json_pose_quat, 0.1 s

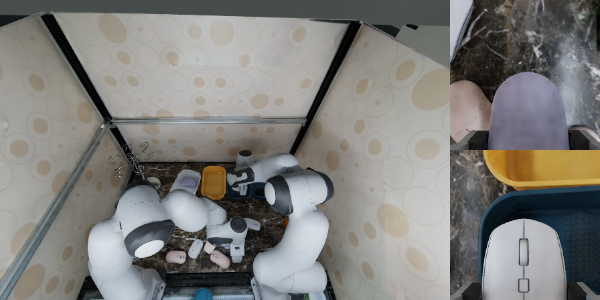R 490 -196 112, -14 1 -99, 99 -2 -14, 59. L 168 -134 83, 1 0 -100, -100 -2 -1, 57. Camera -91 -49 1128, 66 -4 -75, -3 -100 3
{"right": {"position": [0.490, -0.196, 0.112], "rotation": [0.053, -0.712, -0.699, 0.048], "gripper": 0.059}, "left": {"position": [0.168, -0.134, 0.083], "rotation": [0.002, -0.715, 0.699, -0.005], "gripper": 0.057}}

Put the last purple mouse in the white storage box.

{"right": {"rotation": [0.053, -0.711, -0.699, 0.049], "gripper": 0.019}, "left": {"position": [0.195, -0.101, 0.096], "rotation": [0.012, -0.706, 0.708, 0.011], "gripper": 0.016}}
